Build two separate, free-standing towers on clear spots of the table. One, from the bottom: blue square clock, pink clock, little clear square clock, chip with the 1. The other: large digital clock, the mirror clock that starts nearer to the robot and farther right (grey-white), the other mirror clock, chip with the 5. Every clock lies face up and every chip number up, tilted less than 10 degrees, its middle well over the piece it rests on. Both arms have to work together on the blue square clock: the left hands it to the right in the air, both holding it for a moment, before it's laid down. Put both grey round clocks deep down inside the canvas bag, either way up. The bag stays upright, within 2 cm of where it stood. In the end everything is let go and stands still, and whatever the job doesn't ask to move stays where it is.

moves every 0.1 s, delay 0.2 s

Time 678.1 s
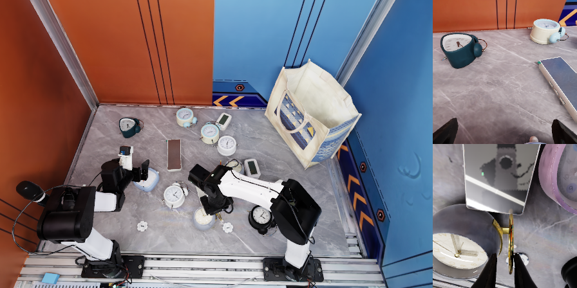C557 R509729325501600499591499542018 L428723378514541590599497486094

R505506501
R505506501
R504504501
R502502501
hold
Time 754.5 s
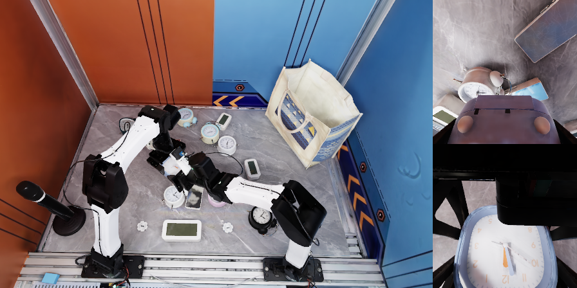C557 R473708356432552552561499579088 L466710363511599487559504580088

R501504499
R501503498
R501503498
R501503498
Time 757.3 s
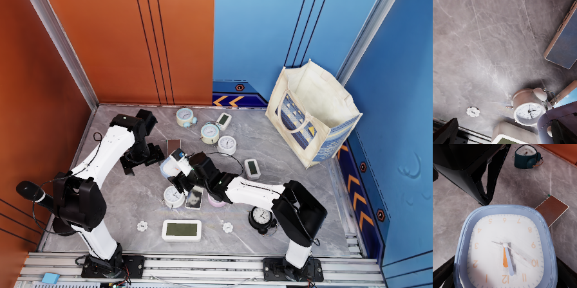C557 R473708354432553550559500581088 L443705355498600501590501544093

R573520491500500498490 L483507483504516504489
R574537486498498495490 L489506497503508503494
R571541483498496495490 L493506503503504502500
R569536482499494496490 L495505506502501502500
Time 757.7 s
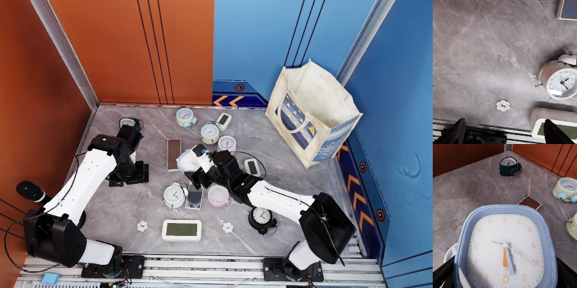C557 R493702355433548556564500577088 L437704341498600507599500517078

R568532481499493498490 L496504506502500502500
R566531479499492498490 L496504505502500502500
R564532477499491498490 L495504506502499502500
R562534475499490498490 L496504504
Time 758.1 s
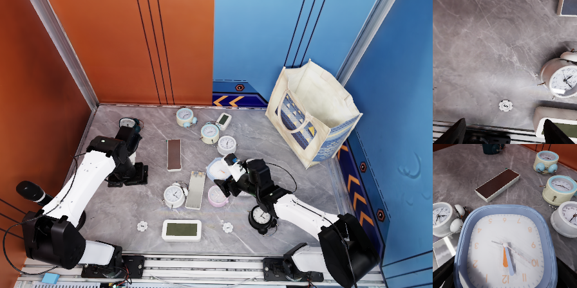C557 R519711353436550558567499574088 L437704341498600507599501514078

R562537473498489498490 L497502503
R561539471497489498490 L499501502
R559539469496489499490
R556537469496490501490
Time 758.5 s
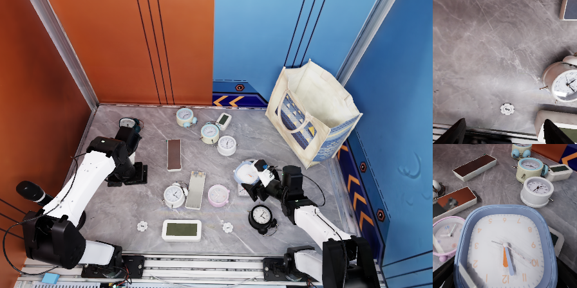C557 R545716352440548563570495571088 L436705342497600509599502515078

R554537470495492503490
R545531477496494504490
R538523485498495505490
R517521486497495507490
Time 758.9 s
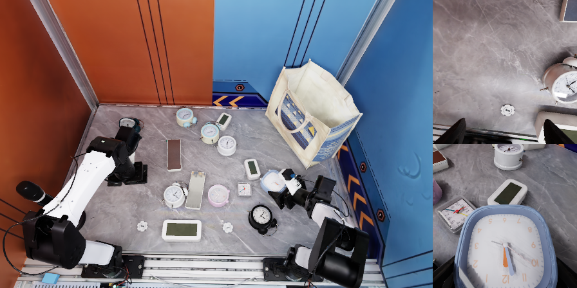C557 R572727349446553565574494567088 L436705343497599510599502515078

R501520486495495509490
R487515485495495510490
R484509486496495511490
R483505487496496510490
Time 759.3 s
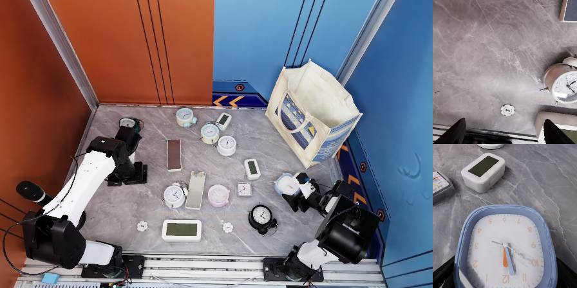C557 R584732348448555566575492565088 L436705343497599510599502515078

R484504488496496510490
R484505488496497510490
R484504488496497510490
R485505488496497510490
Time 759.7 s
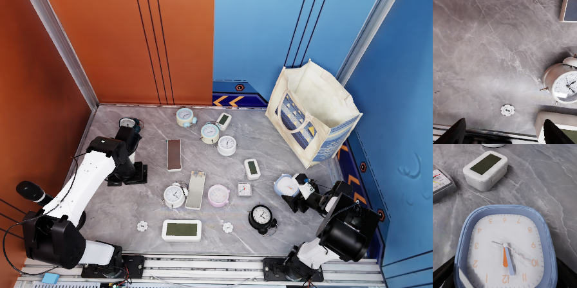C557 R584733348447554565574492566088 L436705343497599510599502515078

R487505489496498508490
R491504491496499506490
R494502494497499503490
R498501497
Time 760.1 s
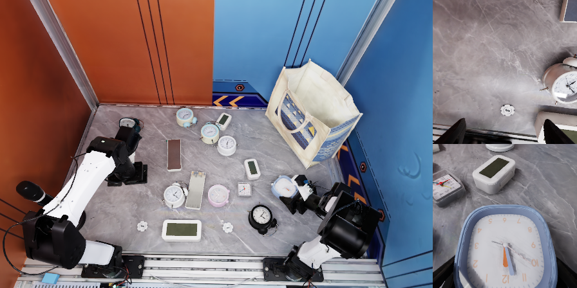C557 R581734346442552563573498568088 L436705343497599510599502515078

hold
hold
hold
hold
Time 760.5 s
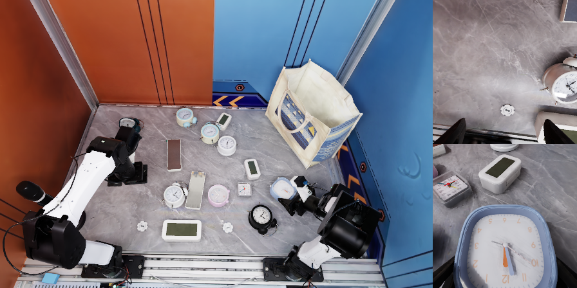C557 R580734345441552562573501569088 L436705343497599510599502515078

R502503502501500499490
R503505504502500498490
R503509504503500498490
R503511503503500498490
R501511501501501499490
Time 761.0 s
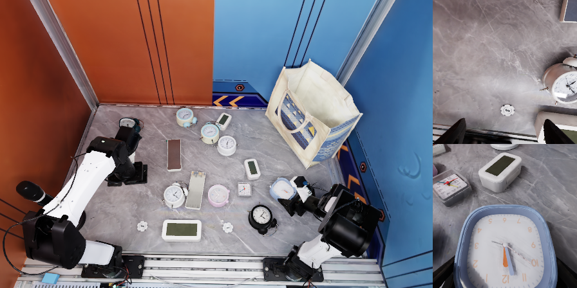C557 R580735345440552561573502569088 L436705343497599509599502515078

R500509500
R501509499
R502509498497502499490
R502509497496502499490
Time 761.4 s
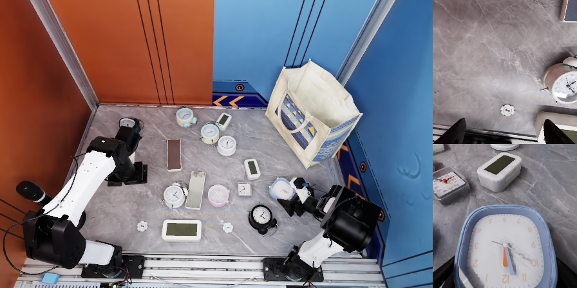C557 R579737346440549563572499570088 L436705343497600509599502515078

R502510497495502499490
R502510497495502498514
R502510497495502498508
R503510497495502498507
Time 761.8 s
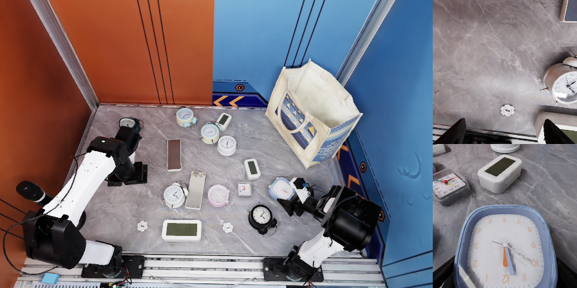C557 R579737346439548563572499570088 L436705343497600509599502515078

R503505498497502499500
R502501501
hold
R505492498501500499500
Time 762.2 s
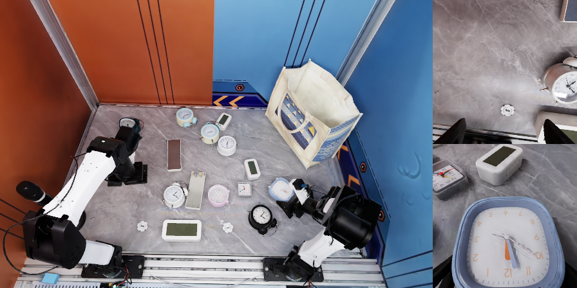C557 R580739345441552562573501569093 L436705343497600509599502515078

R511485496503500499500
R515471491504499498500
R517459489505498498500
R497452489497497496500
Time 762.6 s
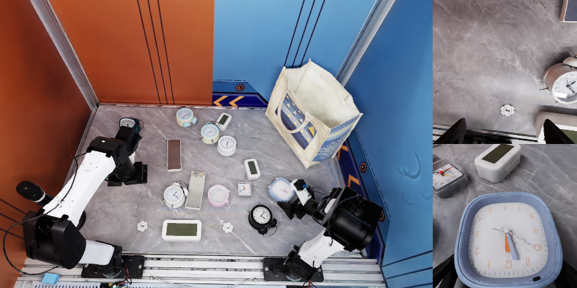C557 R582739343442553562574503567093 L436705343497600509599502515078

R474452487487498495500
R450472490475503487500
R443493494465511480500
R438507495464512475500
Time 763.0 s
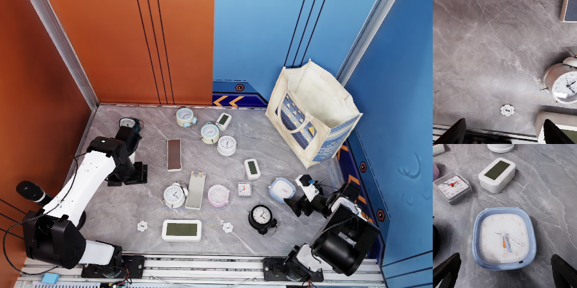C557 R581724342446559560573496569093 L436705343497600509599502515078

R440510495467512472500
R442503498473508469500
R441497499476505467500
R440495500479502467500
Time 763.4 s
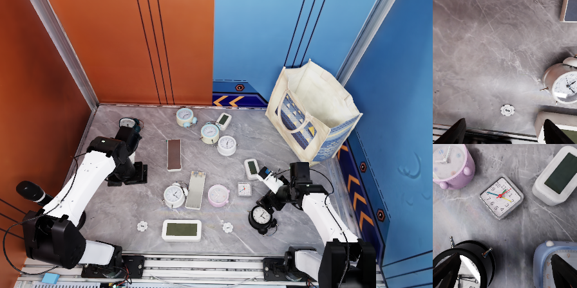C557 R553724338460586531565503576093 L436705343497600509599502515078

R439494499480499468500
R446494500484499473500
R453493501488498478500
R467493502493498486500
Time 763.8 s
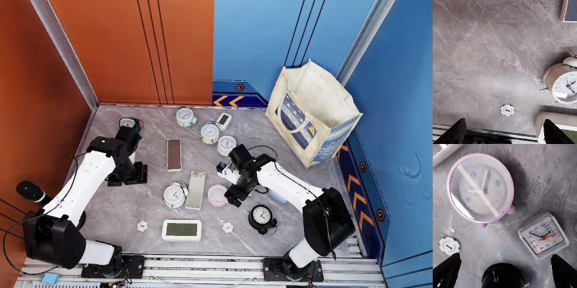C557 R527723340487599507559502581093 L436705343497600509599502515078

R475493504496498492500
R489495501498499495500
R496496500499499497500
R500496498
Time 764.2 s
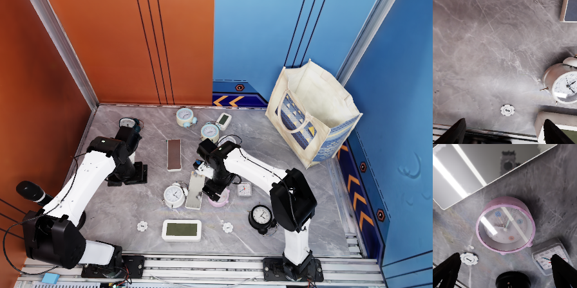C557 R512722343499600500557501582093 L436705343497600509599502515078

R499496499
R498496500
R497496501
R497497501
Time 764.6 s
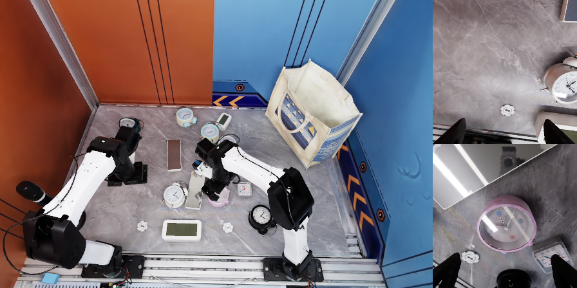C557 R513722342501600498557501582093 L436705343497600509599502515078

R498498501
hold
hold
hold
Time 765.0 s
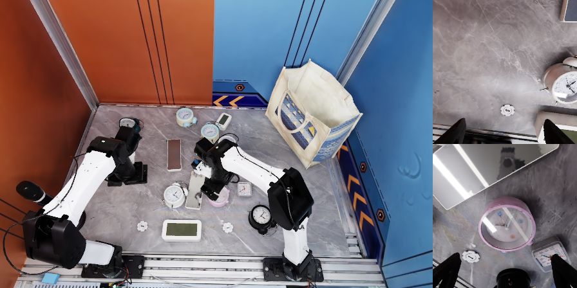C557 R512721343501600499556500583093 L436705343497600509599502515078

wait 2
R497505503501500501500
R495509506503500502500
R494521506503500502500
R495531505503500502500
R499538501
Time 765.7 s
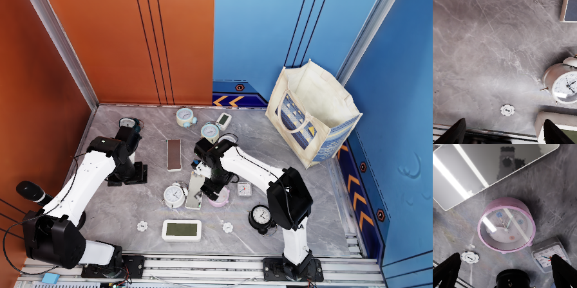C557 R511722343501600500556500583093 L436705343497600509599502515078

R500538500500500500500
R500532501
R499528501
R501523499500500500500
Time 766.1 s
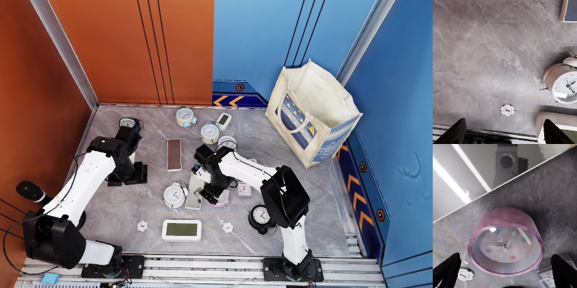C557 R512732343502600499556499583093 L436705343497600509599502515078

R503519498
R503513498
R503509497
R502506498
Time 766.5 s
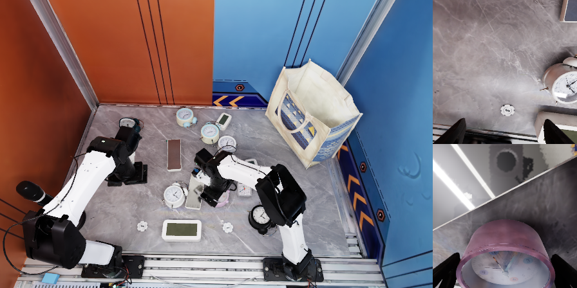C557 R511737343502600500556499583093 L436705343497600509599502515078

R503505498
R503505497
R503505497
R503504498
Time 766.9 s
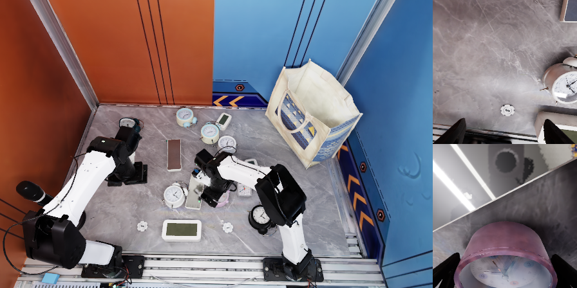C557 R511738343501600500556499583093 L436705343497600509599502515078

R501502499
hold
hold
hold
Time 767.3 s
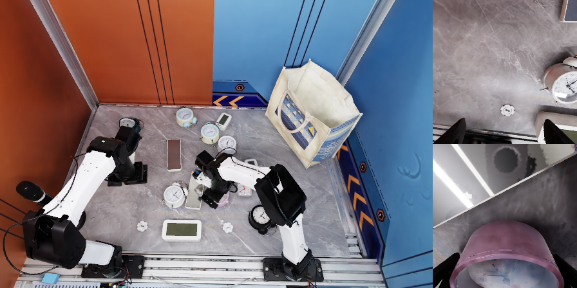C557 R512739342502600499556500583093 L436705343497600509599502515078

R501499500499500500460
R501499500499500500460
R500499500499500500460
R500499501500501500460
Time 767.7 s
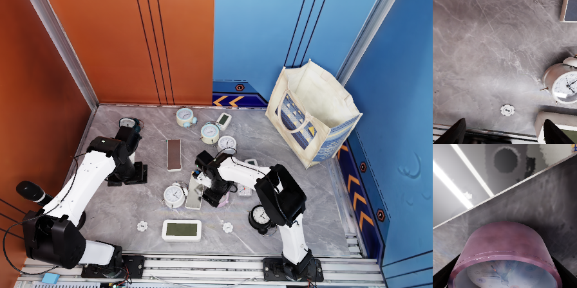C557 R512739343502600500556499583081 L436705343497600509599502515078

R500499501500501500460
R499491502
R498482503501500501490
R503460503501502501490
R509440504501504501490
